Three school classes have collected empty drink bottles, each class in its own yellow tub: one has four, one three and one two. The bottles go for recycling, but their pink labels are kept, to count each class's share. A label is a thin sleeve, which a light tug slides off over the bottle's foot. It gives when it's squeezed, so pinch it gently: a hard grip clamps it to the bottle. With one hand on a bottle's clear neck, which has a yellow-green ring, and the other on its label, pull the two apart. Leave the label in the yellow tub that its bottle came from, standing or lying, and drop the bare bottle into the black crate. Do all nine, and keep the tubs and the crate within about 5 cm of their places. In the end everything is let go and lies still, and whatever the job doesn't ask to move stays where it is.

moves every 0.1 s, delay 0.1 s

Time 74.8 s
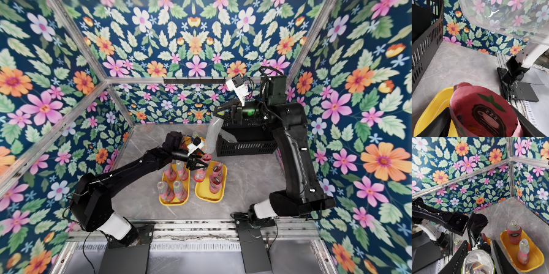C552 R512578345405521522527529592027 L506646330594532491502467406063

R502518510495503497490 L498476499508500494500
R502518510495503497490 L498478500507500495500
R502517510495502497490 L499486500505500496500
R502515509496502497490 L500495500
R501511508497502497490
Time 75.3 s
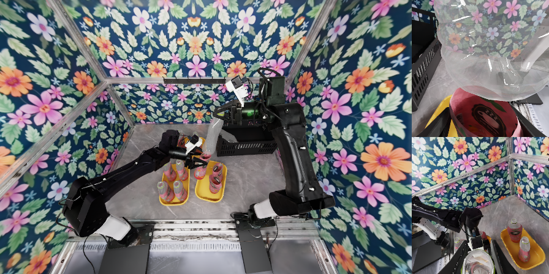C552 R512581346405522521528532591027 L505640331596528494501475403063

R501505504 L500503499
L500502499
R500498499 L500502499
R500497499 L500502499
R500496499 L500502499
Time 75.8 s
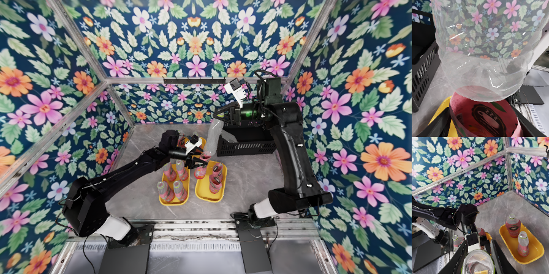C552 R513584348406525522530534589027 L505640331596527494501475403063

R500496499 L500502499
R500496499 L500502499
R500497499
hold
hold
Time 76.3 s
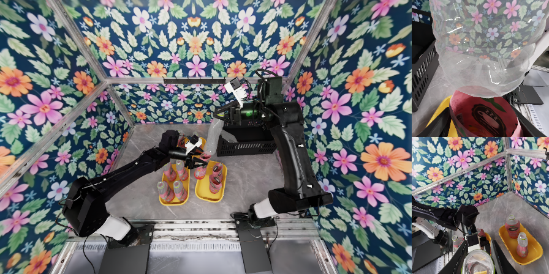C552 R513583348406525522530533590027 L505640331596527494501475403063

hold
R504494507506502503490 L500494501499495501500
R508488515513503505490 L500486502498490502500
R515486521518506507490 L499472500500484502500
R520483521522506508490 L498458497503480502500
R517481513520504507490 L499460495503481501500
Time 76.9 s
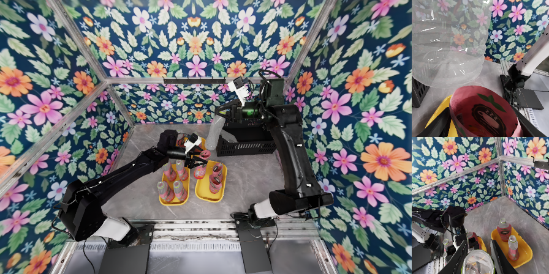C552 R516584354407521530535527590027 L505636331596528501509473404063

R516479511521503506490 L498461495504480502500
R516481510520503505490 L497464498504478502500
R518486511518503505490 L496463498504477503500
R521488513518504505490 L494454495507476501500
R522489514519504504490 L492448494510474500500
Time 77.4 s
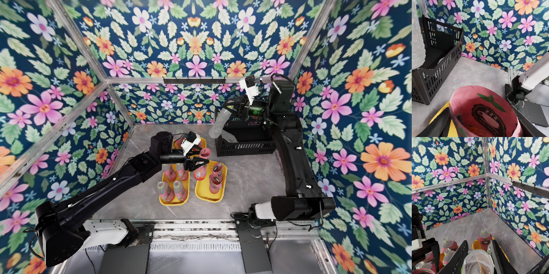C552 R524582362409509541541512590027 L505623325593530520527478406063

R519489510518503504490 L492452496510476499500
R521489511519504503490 L489457495511474498500
R523491514520504503490 L487462496511471497500
R527496517520505502490 L485474494511469495500
R528501521520505502490 L482485496511468493500
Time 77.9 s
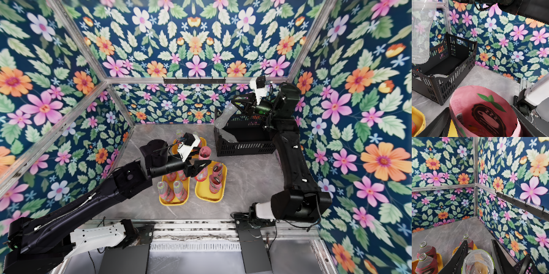C552 R534582370412497548548497588027 L505609316587526542547488412063

R527507523518505502490 L479508504510466491500
R526510522518505502490 L480520509509466489500
R517505513514503502490 L483509513507472488500
R515504509514503502490 L484503514507475486500
R515505508514503502490 L485500513508476483500
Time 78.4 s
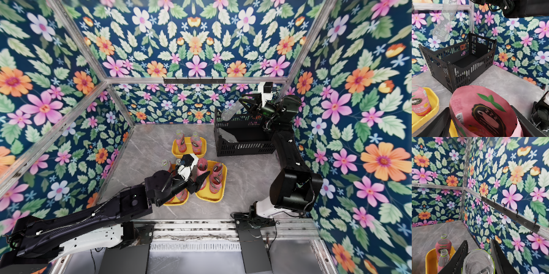C552 R545587380415486551553482583027 L501622313571520568570494429063

R517509509512504502490 L487509509507478484500
R520517515511505503490 L489517507506478485500
R521522517510505503490 L490517508505477485500
R519519515509505503490 L491513508504480486500
R519522517506505504490 L491513507504480486500
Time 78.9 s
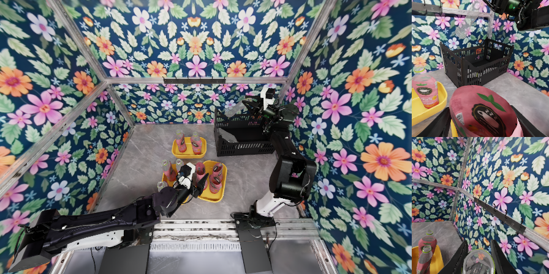C552 R551594385417481552555472578027 L499634313559512580581492441063

R518524518503505505490 L491511507504480486500
R517524518501505506490 L492514504504482487500
R513517513499505506490 L492518503503482489500
R509507507499504506490 L492519502503482489500
R505498502500504505490 L496521501503484491500
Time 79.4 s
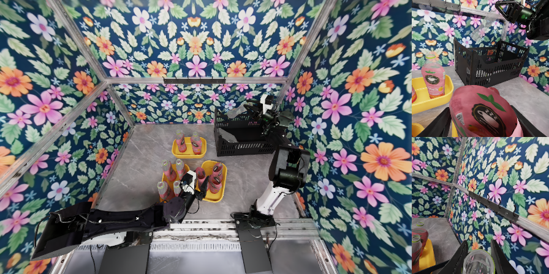C552 R556604392418479553557471577027 L499646314546505589588488455063

R505497501501504505490 L497524499502486493500
R505498502500504505527 L497526499502490494500
R505499502500504505527 L496525498502493496500
R504499502499503504524 L496524498501495497500
R503499501499502503500 L496513498501496498500
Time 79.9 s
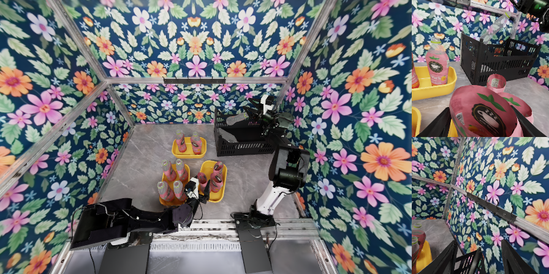C552 R557603392420476555559471575053 L500659313538503592592486463063

R502499500 L497510498501496498500
L497511498501496499500
L497516498501496501500
L497516498500496502500
R499499499 L497512498500497501500
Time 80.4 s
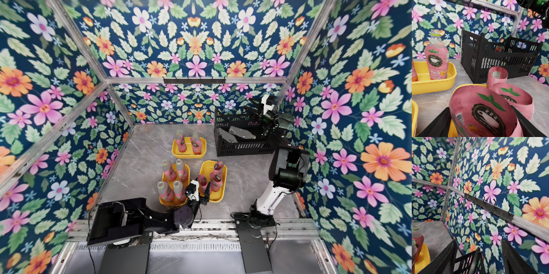C552 R558603392421475556561474574053 L501664313538502593592484463063

R499499499 L497510498501497501500
L497512498501497501500
L497513498500497502500
L497510498500497502500
L496507498500497502500
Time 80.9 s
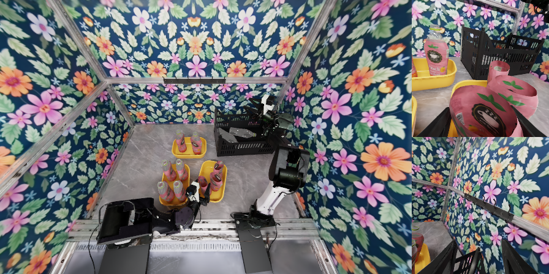C552 R558603392421475556561474574053 L501668313538502593592485463063

L497506498500497501500
L496506499500497502500
L497506499500497502500
L497505499500497502500
L497505499500496502500
L497504499500497501500
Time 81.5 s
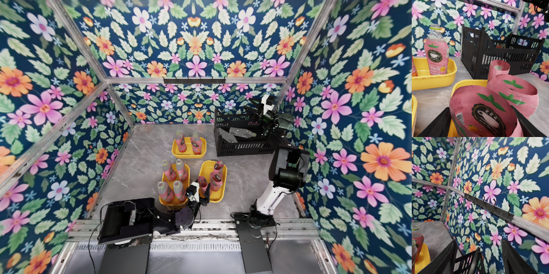C552 R558603392421475556561474574053 L501668313537502593592485463063

L498503499
hold
hold
hold
hold
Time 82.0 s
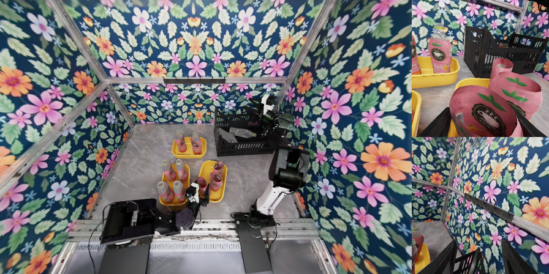C552 R558603392421475556561474574053 L500669312535502594593485466063

hold
hold
L501500500501500501516
L501500500500500501516
L501499500500500500511
L501498500
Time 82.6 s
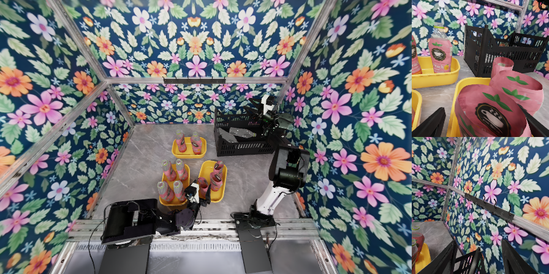C552 R558603392421475556561474575053 L500670312535502594593486466078

L501498500
L501498500
R495506499497505500500 L495495492500498501500
R490513499494509501500 L488492484499497504500
R482521491491512502500 L486487476499499504507
R476527488489514502500 L483483474498501503507
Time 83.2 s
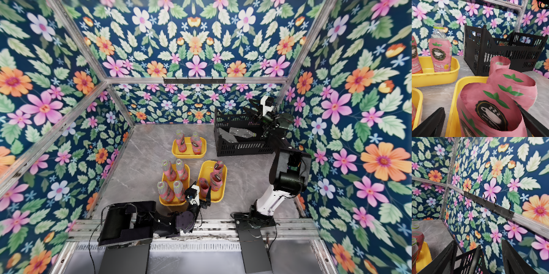C552 R556604390423477560564474573053 L500668309535503594593487466079

R475531489487514502500 L483487475498502503500
R477532489487514502500 L488489480497504504500
R479533488487514501500 L492490484496506505500
R478536486487513501500 L495489487496508505500
R486529492489511500500 L496496490496507505500
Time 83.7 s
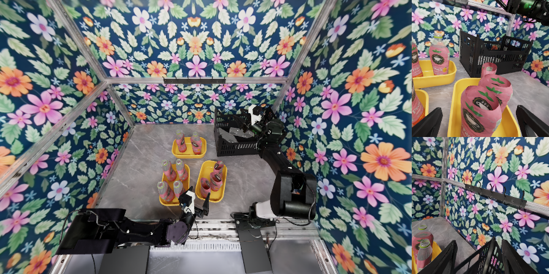C552 R543611380431484570572484568053 L497658299540504591591485461084

R486527491490510500500 L500496492496508506500
R485529488490511500500 L503493493496510506500
R478534480488510500500 L506484493495512504500
R484526486491508499500 L507485494496510502500
R487523486492509499500 L509483496495511502500
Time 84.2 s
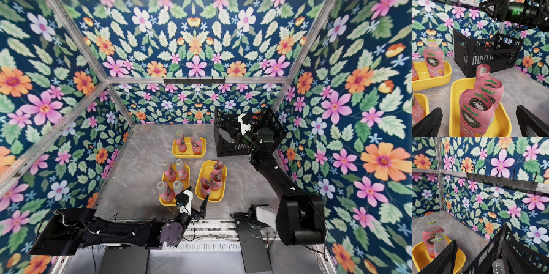C552 R534619371436493577577491563053 L497651297548508587587485453084

R487527485491509499500 L509483499494513504500
R480533477489509498500 L510475499493515503500
R487524485492507498500 L507480500494511501500
R490522485493509498500 L507480501494512503500
R488526483492509498500 L508481503493514504500
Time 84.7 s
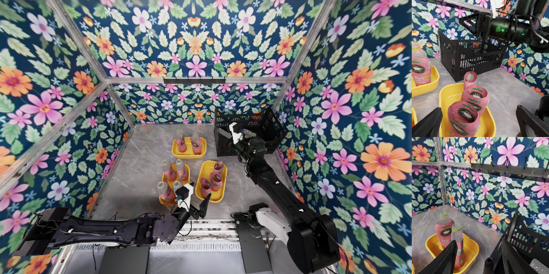C552 R527625362443501582582494557053 L500641296561514578579483442084

R481531475491509498500 L508469506492516503500
R481527471492508499500 L507459507492518500500
R485525473492510499500 L506460507492519500500
R488524476492511499500 L506466506492519502500
R487523476493511500500 L504469506492519502500
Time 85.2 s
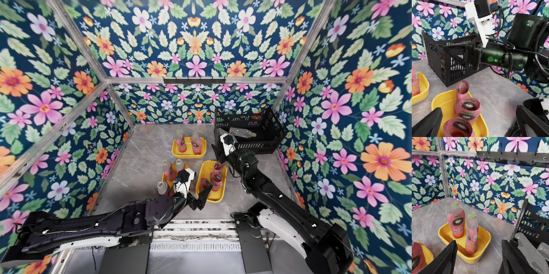C552 R516631348444508583583496556053 L502627302570519568571478433084

R487523475493511500500 L503468506492520502500
R490522477494510500500 L501471505493519502500
R490519477494511501500 L500471505494519502500
R490518476494511502500 L501475505494520503500
R489516476494510502500 L501479505495519503500
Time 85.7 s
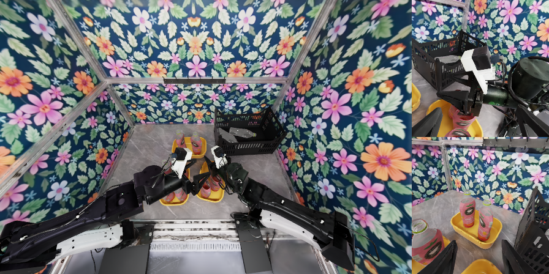C552 R508637335448515584585498553053 L501613308580525555560473425084

R488518476494510502500 L499480505495519502500
R487518476495510501500 L497480503495519502500
R483516472495509502500 L496479505495519501500
R489509482497508503500 L498483500496516500500
R488504483497508504500 L496486499496516500500
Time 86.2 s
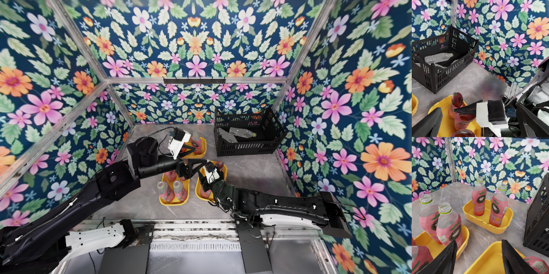C552 R499644321450521584586498552053 L498605316586530540549469419084

R485501479498507504500 L494487500496516501500
R477503471497505504500 L491482505496517501500
R481504476498505503500 L492484504497515500500
R482505479498505502500 L491486504497515500500
R480504478499504501500 L488489508497515500500
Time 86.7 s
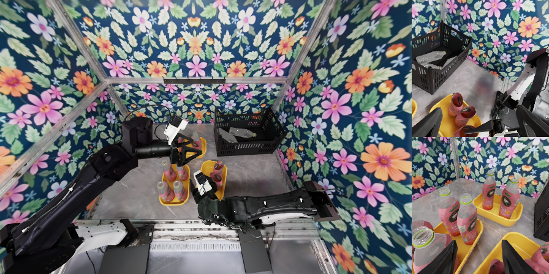C552 R492646311451524584586500550053 L495600321590534527539465415084

R473504472499502501500 L485486515497514499500
R478505477 L488489511498512499500
R478504478499502500500 L488493509497513499500
R479503479 L488496509497513499500
R476502478 L487496512497512498500
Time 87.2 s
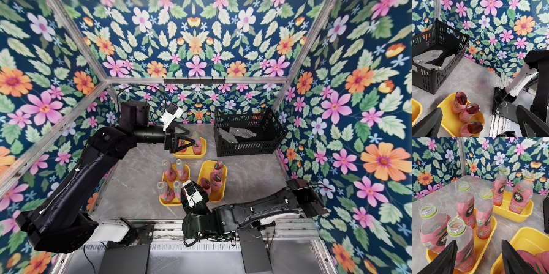C552 R482647301450526583586500552053 L490596330592535518531462413084

R479504480501502500500 L487499511497511498500
R489505488 L492499501497510498500
R496504495 L494500499497509498500
R499502499501503500500 L494501499497509498500
R499502499 L494502502497508497500
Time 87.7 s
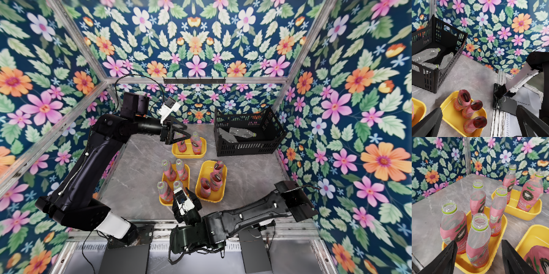C552 R476648295450527582585500552053 L487597336593536510525460412084

R498502499 L494503503497507497500
R499503499 L495504501497506497500
R499503499 L495500501498506497500
L495499501498506497500
L495499502498505497500
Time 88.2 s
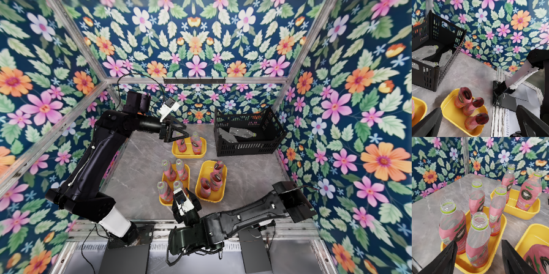C552 R476648295451527583586499551053 L485599339593537506522458412084

L496500499498505497500
L497499497498504497500
L498496496498504496500
L498495496499503496500
L498495496499503496500
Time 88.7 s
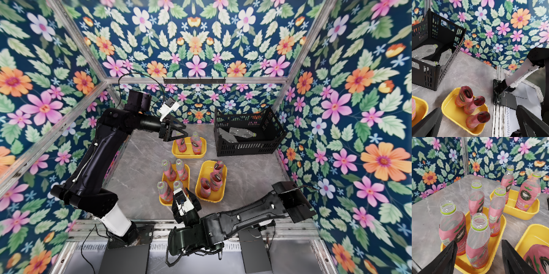C552 R476648295452526584586500550053 L484600341593537504521458412084

L498495496499503497500
L498496497499503497500
L499497497499502498500
L500499498
hold
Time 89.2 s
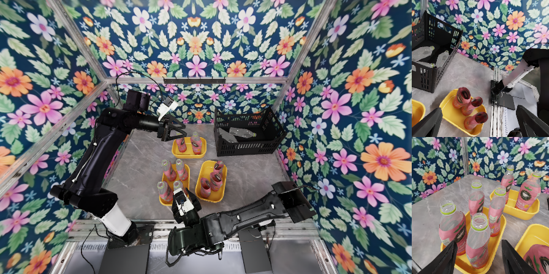C552 R476648295452526584586500550053 L484599340594534502518457411084

hold
hold
hold
R493500503500498502500
R486500506500497503500
R480506516500497503500
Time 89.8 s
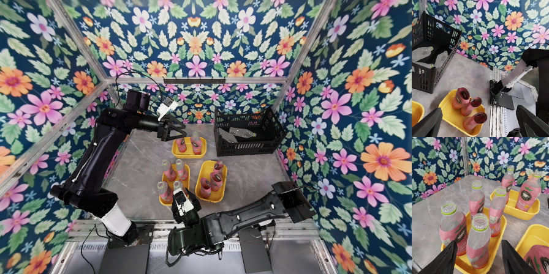C552 R475647295451525583586500551053 L484599339594534501517457411084

R478515525500497502500
R481522529
R484522526500497499500
R487515518499497500500
R490511513499497501500
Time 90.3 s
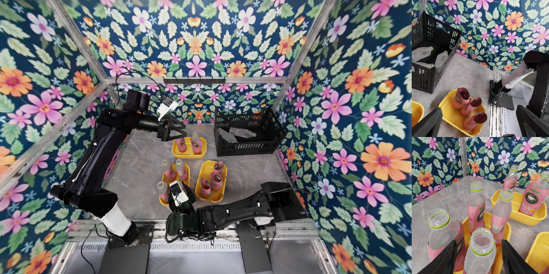C552 R469653304452525584587499549053 L484599339594534501517457411084

R494510510499498501500
R496510509
R498510507499498500460
R499508504499498499460
R499506502499498500465
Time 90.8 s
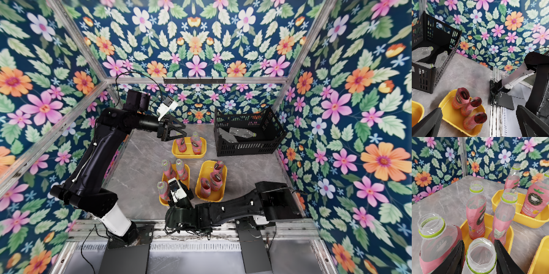C552 R467655307452524584587499549032 L484599339594534501517457411084

R500506502499498500473
R500506501499498500473
R500506501499498500473
R500506501
R501505501
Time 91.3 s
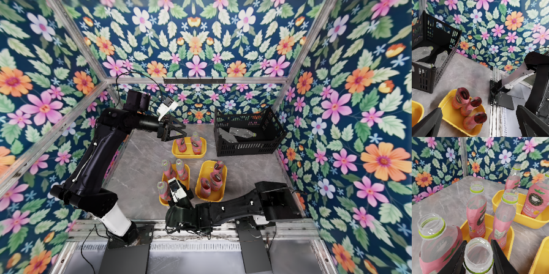C552 R467655308452524584587500550028 L484599339594534501517456412084

R503502500499499496490
R505499499499499493490
R506485499499499492490
R507471499500499491490
R505457499500499494490
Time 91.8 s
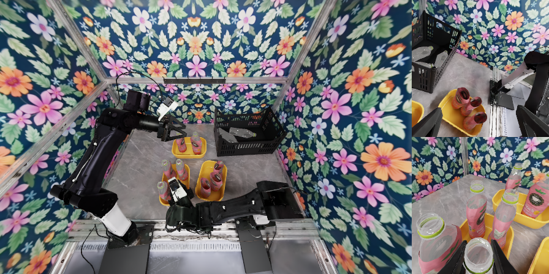C552 R467654308451527583586497551028 L484599339594534501517456412084

R504445500
R503448500
R502452499499497501490
R501455497498494501490
R504454498496487503490
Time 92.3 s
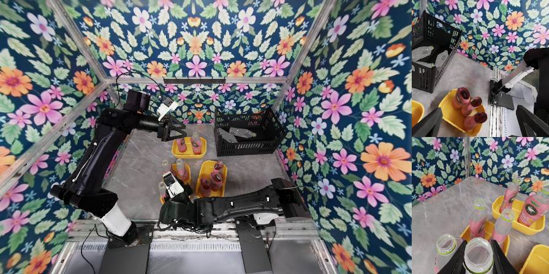C552 R466641307450530581584495554028 L484599340594534502517456412084

R508451500494483506490
R518450505493482508490
R523451506493482510490
R524456505493482509490
R525462506493482510490
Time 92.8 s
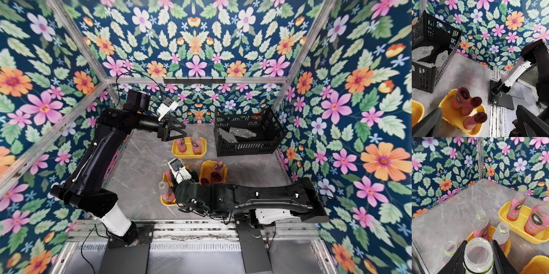C552 R472626311435532569574507567028 L484599340594534502517456412084

R526466506492482510490
R523470505493484510490
R523469503493484511490
R522467503493483512490
R516470500495486510490
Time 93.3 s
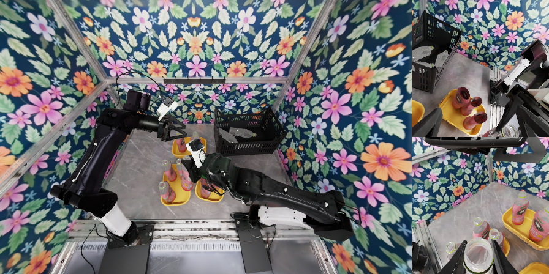C552 R484617319423530556563523574028 L484599340594534502517456412084

R515464500496485513490
R515456500496483515490
R519448508496483518490
R519443508496481519490
R511444507496478519490 L507499504501499499500
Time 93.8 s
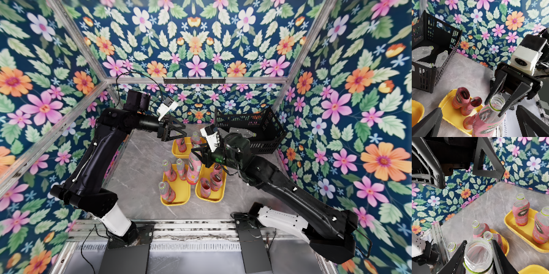C552 R493611329415526546553537576028 L484599340594534502517456412084

R506449511496477517490 L514500508502498499500
R499458504499480514490 L513499509503497499500
R497460506500481512490 L521498506504498498500
R496459511502483511490 L527500505504499498500
R496459514503486510490 L526499503505499498500
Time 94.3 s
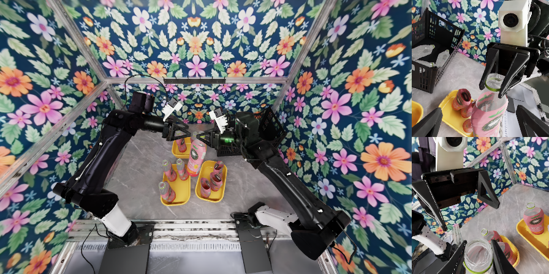C552 R497603339406518529534553578028 L488602342594535503520454413084

R497466519504491508490 L528497501505499497500
R496471517504494506490 L529500501505499498500
R498472510505496505490 L526500498504500498500
R499474503506498504490 L522498496504501498500
R500477495506498503490 L513496500504501498495
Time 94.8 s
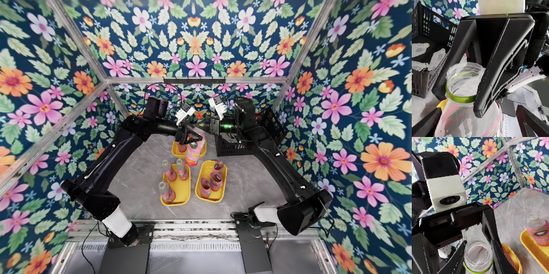C552 R495599349403514521525557578028 L499607340593536501519453414084

R500477495506499503490 L508493500504501498495
R500478496506499503490 L505492501504501498492
R500479497506500503490 L505493501504501498492
R500482497505500502490 L505492501504501498492
R500489498503500502490 L505492501504501497492
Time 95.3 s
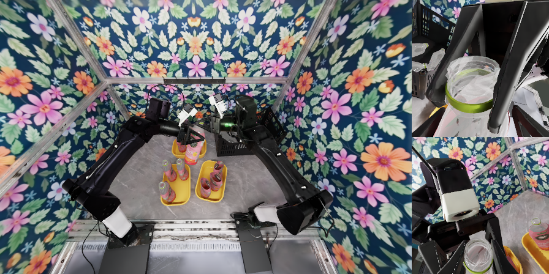C552 R495595349403511521523555580028 L500607340593536501519453414073

R500495498 L504492501504500498492
L502492501504500498492
L501494500502500498492
L501495499502500499492
R501502500 L500496499501500499492
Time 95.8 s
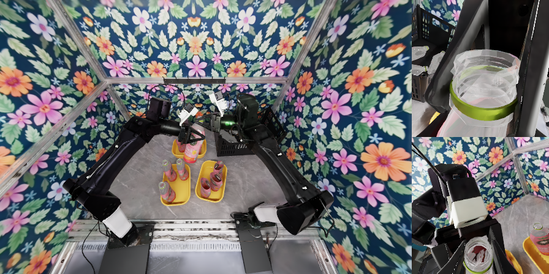C552 R495592348402509520522554582028 L501607341594535502518455412063

R501503500 L500496499501500499495
R501503500 L500496499501500499495
R500503500 L500496499501500499506
R500504501 L499497499
R501504501 L499497499
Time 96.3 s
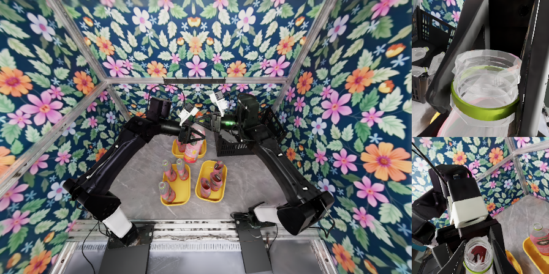C552 R496592348403508521522553582028 L501606341594535502518456412062

R501504502 L499497499
R500504501 L498498499
R499504501 L498498499
R500504501 L498498499
R500504501 L498498499
R501503502498500499490 L498499499501500499500
R501502502497499498490 L497500498502500499500
R503497505497499498490 L495505495
R504491507497499498490 L494510493502500499500
R506485510 L492517490
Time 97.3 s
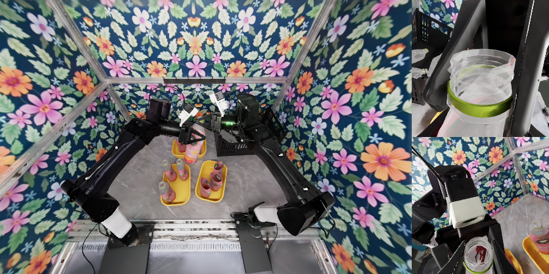C552 R496592348402510520522554581028 L502606340594533502517457411062

R509479513 L491524487
R512473516 L491531486498501503500
R512473516 L491531487498501503500
R510476516 L490529486
R509478515 L490528487
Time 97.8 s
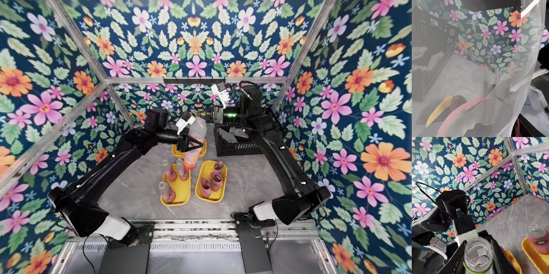C552 R498585352403511520522555580028 L499613335595531503517458411062

R507482511 L493522490499501503500
R506484509 L494522491498501503500
R505485508503500501490 L494521492497501503500
R505485508503499501490 L494521492497501503500
R504485507504499501490 L494519493497501503500
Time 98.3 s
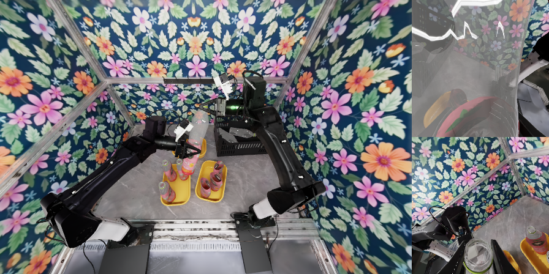C552 R500580355403512521523557579028 L497619332595532503517458411062

R504486506504499501490 L495517494497501503500
R503487506504499501490 L495518493497501503500
R503486506505499501490 L495519493497501503500
R503486506505499501490 L495520493497501503500
R503487505504499501490 L495518495497501503500
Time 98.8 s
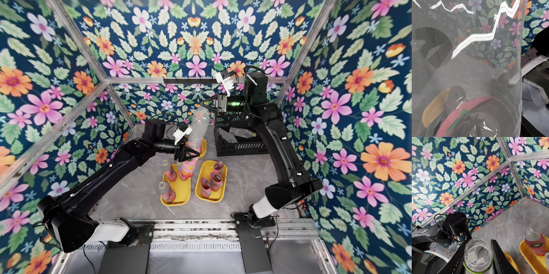C552 R501577357403511521524556579028 L496621330595532503517458411062

R502490502503499501490 L497514497498501503500
R501493501 L498512498498501503500
R501494500 L498511498498501503500
R500494500 L498511499498501503500
R500494500 L497511499498501503500
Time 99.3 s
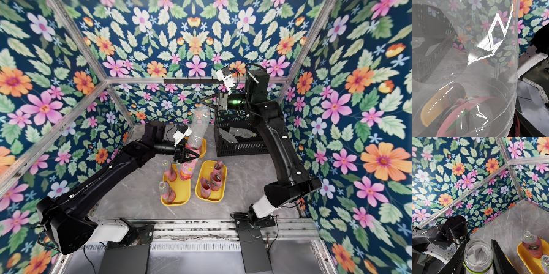C552 R501576358403510522524554580028 L495623329595532503517458411062

R500495500 L498511498498501503500
R500496499 L498510499497501502500
R500498498 L498509499497500502500
R499498498 L499507500497500501500
R499498498 L500505500
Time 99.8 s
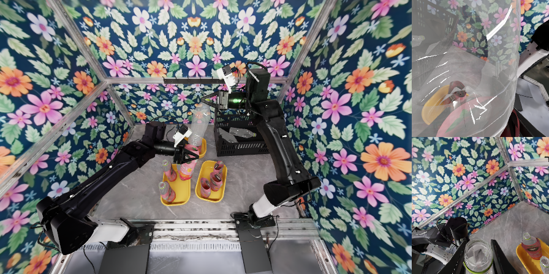C552 R502575359403510522524553581028 L495624329594534502517458411062

R499498498 L500504500
R499499497 L501503500
R499499497 L501503500
R499499498 L501503500
L501503500
